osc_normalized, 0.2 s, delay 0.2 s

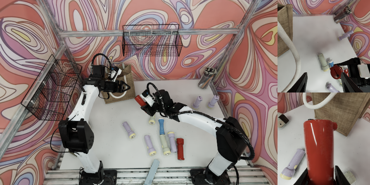R 363 42 177, 47 66 -59, 79 -61 -6, 43. L 436 157 273, 37 -74 -56, -47 -67 58, 61. Camera -94 65 882, 63 1 -78, -1 -100 -2

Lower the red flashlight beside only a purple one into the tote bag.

[0.040, 0.023, 0.006, 0.021, -0.022, 0.023, 1.00, -0.011, -0.015, -0.016, -0.012, 0.010, -0.013, -0.27]
